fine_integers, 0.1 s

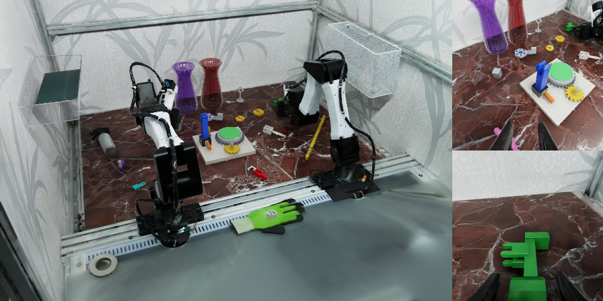R 487 -316 37, 95 -17 -28, -17 -98 0, 55. L 248 219 219, 70 -54 -47, -61 -79 0, 25. Camera -805 397 861, 76 -26 -60, -32 -95 0
48719,-31566,3665,24224,-2108,18181,5497,24829,21861,21868,23103,-7932,13845,2549

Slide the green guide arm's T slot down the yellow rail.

48514,-31546,2558,24533,-2102,17761,5560,24811,21837,21856,23087,-7948,13837,2636
